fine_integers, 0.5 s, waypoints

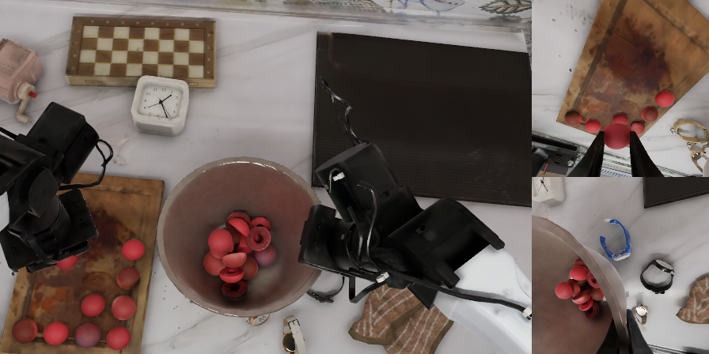R 232 -138 159, 30 26 -92, -18 -93 -32, 8. L 241 182 110, -1 -1 -100, 42 -91 0, 28. Camera -4 -7 863, 42 -9 -90, -4 -100 8
23180,-13761,15947,-27981,3263,-3995,796,24095,18202,11048,30639,6803,-162,2774

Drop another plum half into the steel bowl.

23191,-13770,15950,-27980,3264,-3996,0,24133,7050,22355,29347,6610,1841,2662
